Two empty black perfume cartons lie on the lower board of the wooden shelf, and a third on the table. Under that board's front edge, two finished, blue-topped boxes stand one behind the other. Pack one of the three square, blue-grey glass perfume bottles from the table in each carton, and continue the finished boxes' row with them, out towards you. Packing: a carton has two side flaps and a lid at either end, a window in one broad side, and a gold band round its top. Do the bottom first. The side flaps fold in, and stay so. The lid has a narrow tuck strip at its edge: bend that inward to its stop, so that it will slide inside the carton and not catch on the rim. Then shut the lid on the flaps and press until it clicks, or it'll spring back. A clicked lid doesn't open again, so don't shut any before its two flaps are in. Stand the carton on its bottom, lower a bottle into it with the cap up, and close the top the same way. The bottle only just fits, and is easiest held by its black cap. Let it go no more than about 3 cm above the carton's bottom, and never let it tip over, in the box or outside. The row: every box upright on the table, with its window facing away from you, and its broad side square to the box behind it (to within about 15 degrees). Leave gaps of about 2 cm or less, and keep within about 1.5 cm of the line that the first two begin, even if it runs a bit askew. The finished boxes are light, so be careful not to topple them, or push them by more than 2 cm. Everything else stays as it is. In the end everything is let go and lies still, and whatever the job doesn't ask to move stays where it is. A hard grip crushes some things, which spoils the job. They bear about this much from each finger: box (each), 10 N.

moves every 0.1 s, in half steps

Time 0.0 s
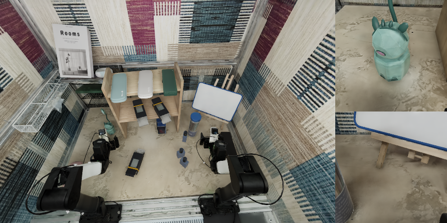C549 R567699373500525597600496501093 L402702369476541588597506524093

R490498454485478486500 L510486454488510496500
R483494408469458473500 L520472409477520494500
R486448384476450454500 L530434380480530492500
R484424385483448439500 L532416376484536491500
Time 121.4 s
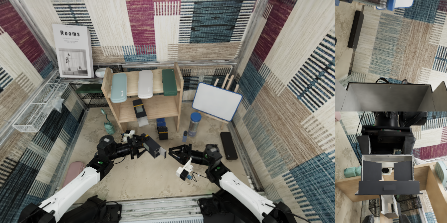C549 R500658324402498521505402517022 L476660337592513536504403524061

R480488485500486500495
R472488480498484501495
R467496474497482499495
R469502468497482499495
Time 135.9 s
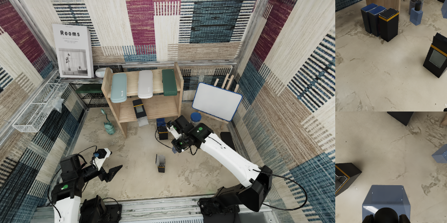C549 R511673339474592530573499568023 L436672321564543564571500429092

R442474416508386497500
R441472421512384499500
R441472429517384500500
R458476449514416503500
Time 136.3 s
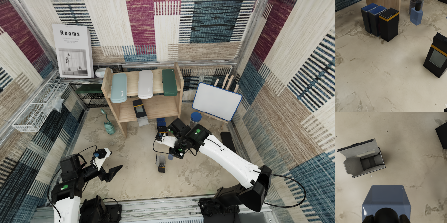C549 R503671330463592517528494596023 L436672321564543564571501429092

R475482466508446502500
R488486479504472502500
R491484484502484503500
R491484487501490504500
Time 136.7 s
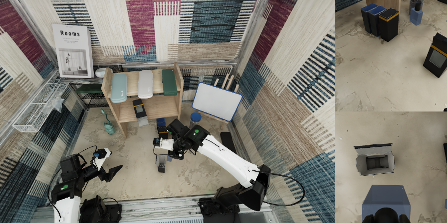C549 R501671328462591513513492599023 L436672321564543564571501429092

R491484487501494504500
R493486490499496503500
R497490492
R499494496
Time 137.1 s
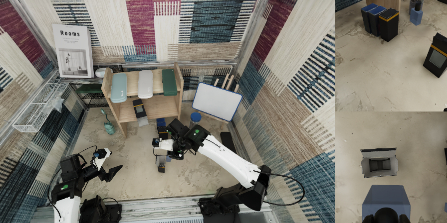C549 R500669327460591512511492599023 L436672321564543564571501429092

hold
hold
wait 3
R490502500500498500500
R480506499498496501500
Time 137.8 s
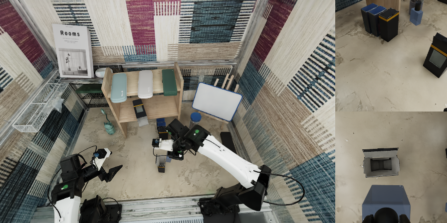C549 R500669326460591512510492599023 L436672321564543564571501429092

R470510499497494499500
R465514502496494498500
R465514502498494497500
R470512502498496497500
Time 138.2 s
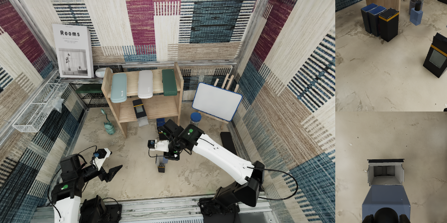C549 R495670325461592508506493600023 L436672321564543564571501429092

R475510503499496498500
R483508504
R486510505
R483510504499498498500
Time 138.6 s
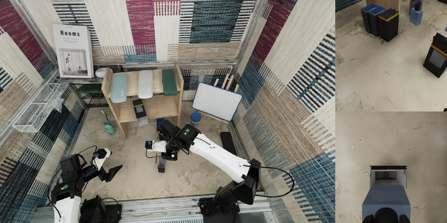C549 R493671325461592507504494600023 L436672321564543564571501429092

R479510505
R479510505
R486508505
R490506507
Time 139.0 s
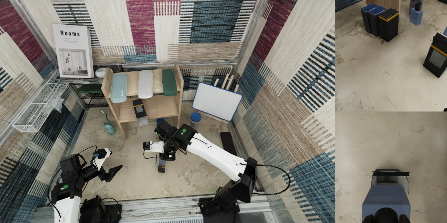C549 R491671325462592506502494600023 L436672321564543564571501429092

R493504507
R495506506
R495506506
R495506506
R495506506
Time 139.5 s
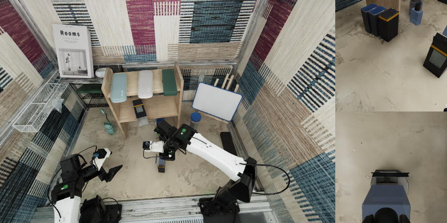C549 R490672325462592506503495600023 L436672321564543564571501429092

R496504505
R498502504
hold
hold
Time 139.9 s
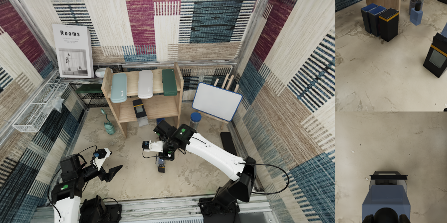C549 R490672325461592506503494600023 L436672321564543564571501429092

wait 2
R502508503498498497500
R501514504497498495500
R501520504495498493500
R499522506495500493500
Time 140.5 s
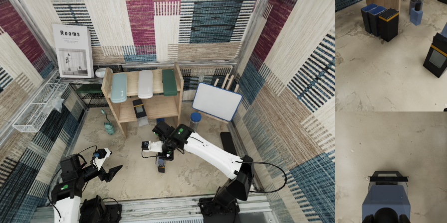C549 R489674326463593505503496600023 L436672321564543564571501429092

R501520504495500493500
R501520504495500493500
R499522506495500493500
R499522506495500493500
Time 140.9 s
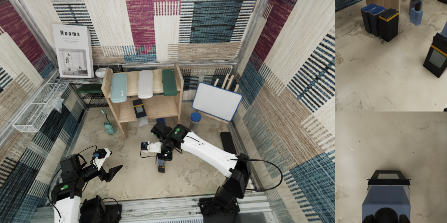C549 R489678326466594503503498600023 L436672321564543564571501429092

R498524508495500493500
R497524509495500493500
R495524511
R493526512
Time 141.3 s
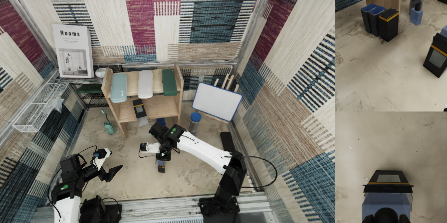C549 R488682327469595501503500600023 L436672321564543564571501429092

R498526508502500503500
R503534505
R510542500502500503500
R508536502
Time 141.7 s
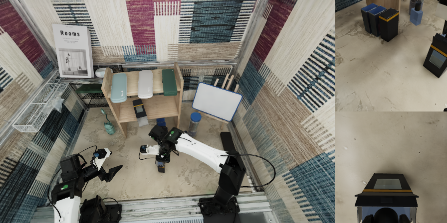C549 R487689327470595500503501600023 L436672321564543564571501429092

R506530505505500507500
R505526507506500508500
R503524505505500507500
R503522505505500507500
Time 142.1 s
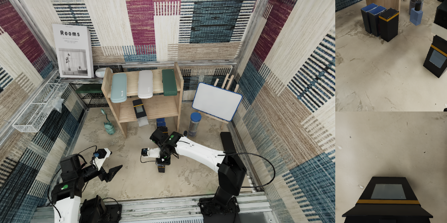C549 R488696327470595500503500600023 L436672321564543564571501429092

R503516505505500507500
R505512504
R508510502501500504500
R510508500
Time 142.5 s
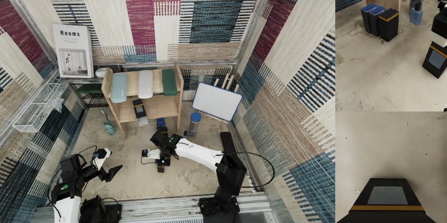C549 R487699327469595501503500600023 L436672321564543564571501429092

R512508499498500501500
R513510498
R512508499
R513508498
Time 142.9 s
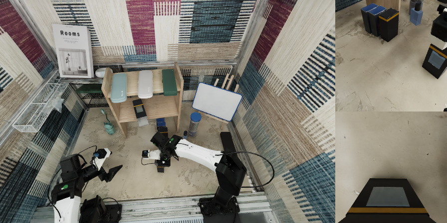C549 R487701327468595501503500600023 L436672321564543564571501429092

R512504499
R512500499
R512500499
R512500499
R512500499
R511500498
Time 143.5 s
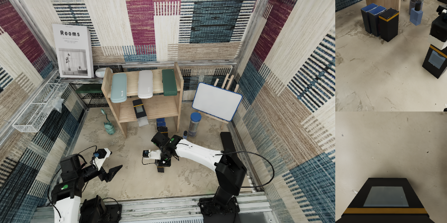C549 R488702327469595501503500600023 L436672321564543564571501429092

R507496495
R504494495
R501494497
R501496497
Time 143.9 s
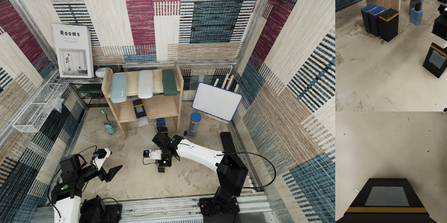C549 R489701327468595501503500600023 L436672321564543564571501429092

hold
hold
hold
R502502499499500498514
R502502499499500498512
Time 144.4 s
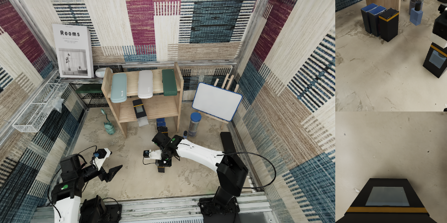C549 R489701327468595501503500600031 L436672321564543564571501429092

R502502499499500498507
hold
hold
hold
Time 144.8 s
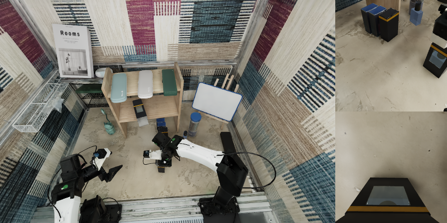C549 R489701326468595500503500600035 L436672321564543564571501429092

R503488498
R507474495498500497500
R508458497
R506444501
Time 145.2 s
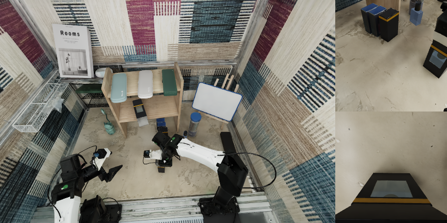C549 R490699326470595499503502600035 L436672321564543564571501429092

R508438504504500502500
R515438507505502504500
R512454507
R506472505
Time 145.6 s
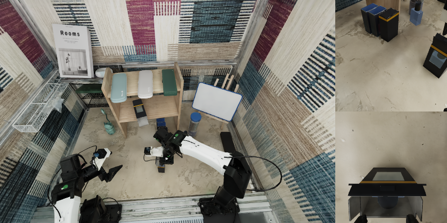C549 R492691326469595500504501600035 L436672321564543564571501429092

R501486504
R499492503
R496490505
R496490505
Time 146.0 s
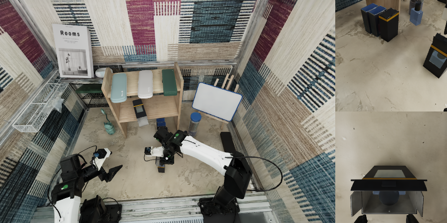C549 R492691326469595500504501600035 L436672321564543564571501429092

R496490505
R496494505
R498496504
R499496503
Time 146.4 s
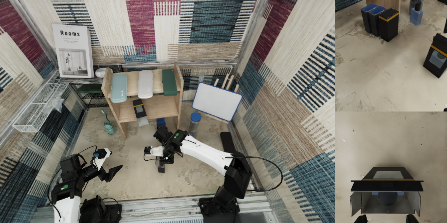C549 R492690326468595501503500600035 L436672321564543564571501429092

hold
hold
hold
R501500502502500499540
R501500502502500499540
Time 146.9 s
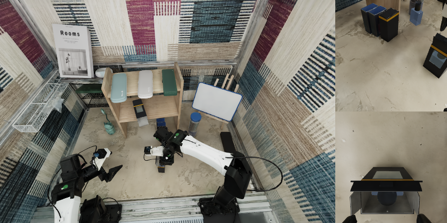C549 R492690327469595501503500600063 L436672321564543564571501429092

R501500502502500499540
R500500500500500500519
R500500500500500500510
hold
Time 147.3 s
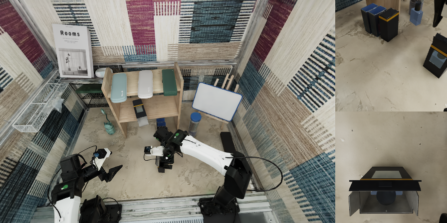C549 R492690327469595501504500600092 L436672321564543564571501429092

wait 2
R495506503
R492512506501500502500
R492512506
R492518506
R493526505
R497528502
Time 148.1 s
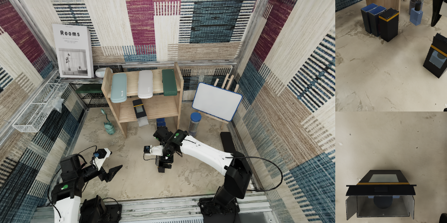C549 R490690328467594503504498600092 L436672321564543564571501429092

R499536498
R502540496
R504540495497500495500
R502534496
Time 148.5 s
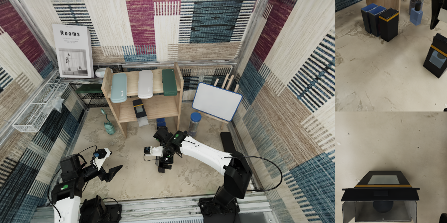C549 R491692328467594503504498600092 L436672321564543564571501429092

R501528497
R501526497
R502526496
R503528498497500495500
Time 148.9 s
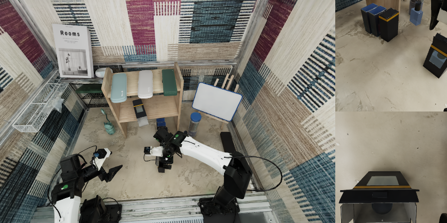C549 R491693328467594503504498600092 L436672321564543564571501429092

R503524498
R502518499
R499514498
R500508500
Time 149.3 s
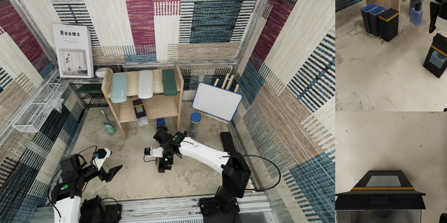C549 R491695327468595502504499600092 L436672321564543564571501429092

hold
hold
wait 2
R502498499500500500495 L500500500500500500495
R502496499500500500495 L500500500500500500495
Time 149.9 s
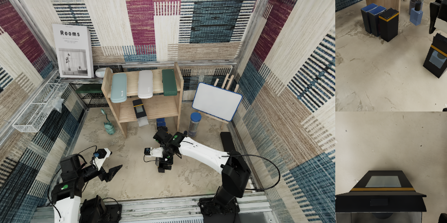C549 R491695327469595502504499600089 L436672321564543564571501429089

R502496499500500500492 L500500500500500500492
R502496499500500500492 L500500500500500500492
R502494499500500500492 L500500500500500500492
R502494499500500500492 L500500500500500500492
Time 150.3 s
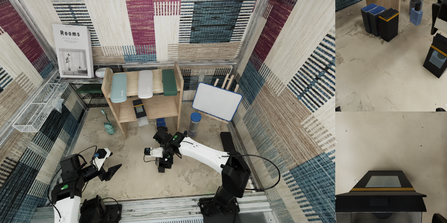C549 R491695327469595502504499600078 L436672321564543564571501429077

R502494499500500500492 L500500500500500500492
R502494499500500500492 L500500500500500500492
R500492500500500500492 L500500500500500500492
R500492500500500500492 L500500500500500500492
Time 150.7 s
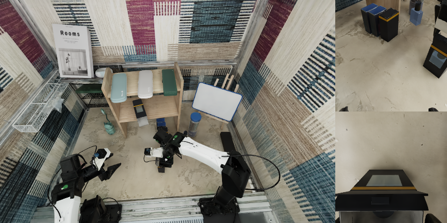C549 R491696327469595501504500600065 L436672321564543564571501429065

R498492501501500502492 L500500500500500500492
R497492502501500502492 L500500500500500500492
R495494503501500502492 L500500500500500500492
R495496503502500503492 L500500500500500500492
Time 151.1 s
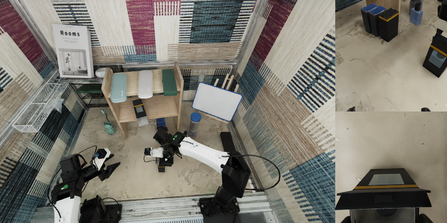C549 R491695327469595501504500600053 L436672321564543564571501429053

R497500502501500502492 L500500500500500500492
R497504502501500502492 L500500500500500500492
R497504502501500502492 L500500500500500500492
R497506502501500502492 L500500500500500500492
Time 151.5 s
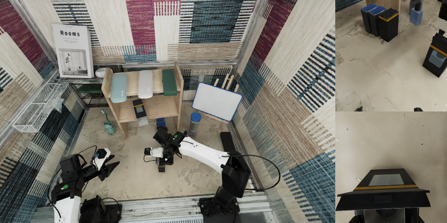C549 R491695327469595501504500600041 L436672321564543564571501429042

R497508502501500502492 L500500500500500500492
R497510502501500502492 L500500500500500500492
R497510502501500502495 L500500500500500500492
R495512503 L500500500500500500492
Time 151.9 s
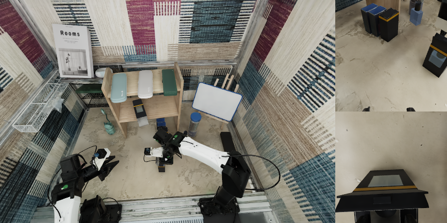C549 R491695327469595502504499600032 L436672321564543564571501429030

R495518503 L500500500500500500492
R495524503 L500500500500500500494
R498534501
R503544498
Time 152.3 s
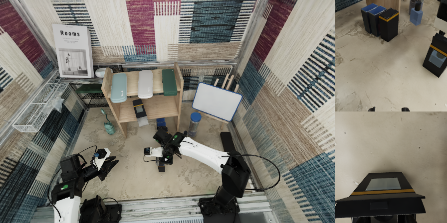C549 R490696328468595503504499600032 L436672321564543564571501429023

R509542492495500496500
R510534490494500495500
R507502493
R507480493
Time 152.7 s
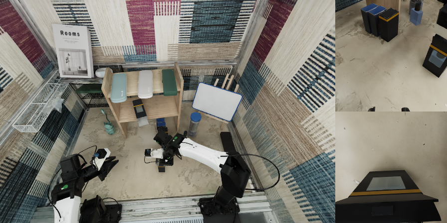C549 R491698327469595501504500600032 L436672321564543564571501429023

R489452498497498509500
R466430504500496524500
R502440499501494548500
R543456492500492568500
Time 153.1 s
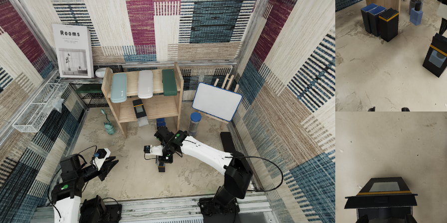C549 R491691328459591501504500600032 L436672321564543564571501429023

R573466503512492584500 L543510517507520510500
R561464519524488595500 L586520533512538521500
R505472525534482603500 L621536538513554525500
R466478521541478605500 L619548547512550528500
